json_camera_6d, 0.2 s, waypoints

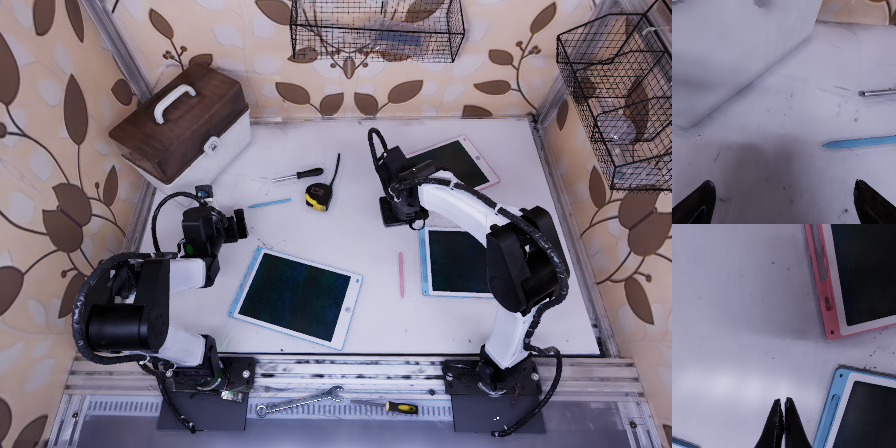R 152 -16 966, 1 23 97, 99 -15 3, 0. L -286 -21 996, -4 -46 89, 99 -11 -2, 92. Camera 917, -2 -49 -87
{"right": {"position": [0.152, -0.016, 0.966], "rotation": [-0.156, -0.961, 0.226, 0.988, -0.153, 0.031], "gripper": 0.000}, "left": {"position": [-0.286, -0.021, 0.996], "rotation": [-0.105, -0.879, -0.465, 0.994, -0.110, -0.017], "gripper": 0.092}}

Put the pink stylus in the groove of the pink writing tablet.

{"right": {"position": [0.152, -0.015, 0.962], "rotation": [-0.151, -0.963, 0.222, 0.989, -0.148, 0.029], "gripper": 0.000}, "left": {"position": [-0.287, -0.021, 0.996], "rotation": [-0.105, -0.879, -0.466, 0.994, -0.110, -0.017], "gripper": 0.092}}
